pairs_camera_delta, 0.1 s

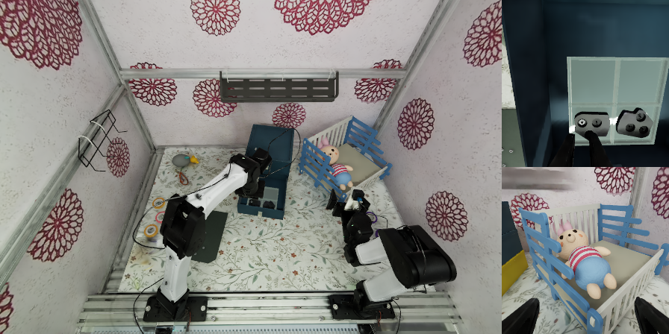R 368 105 874, 14 -74 66, 99 12 -8, 94. L 3 112 882, 6 45 89, 98 12 -13, 14. Camera 882, 0 -64 -77

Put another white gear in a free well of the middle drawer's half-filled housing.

R: position x=+0 y=+0 z=+0 rotation rx=+0.0 ry=-0.1 rz=+0.0 | L: position x=-18 y=-38 z=-50 rotation rx=+8.3 ry=+4.3 rz=-2.7 grip=+7
